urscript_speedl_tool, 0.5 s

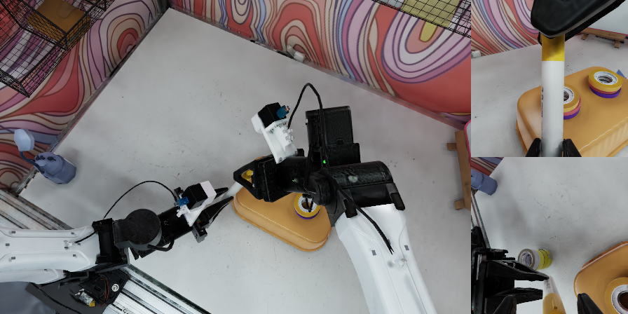R 21 540 183, -67 69 28, 72 52 46, 46. L -27 611 156, 84 19 51, 52 0 -85, 15. Camera 742, -1 93 37, 100 1 0

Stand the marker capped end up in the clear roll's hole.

speedl(in_tool([-0.003, 0.001, 0.003, -0.01, -0.01, 0.00]), a=5) # right
rq_move(255) # right
speedl(in_tool([0.002, 0.000, 0.000, 0.00, 0.00, 0.00]), a=5) # left
rq_move(232) # left
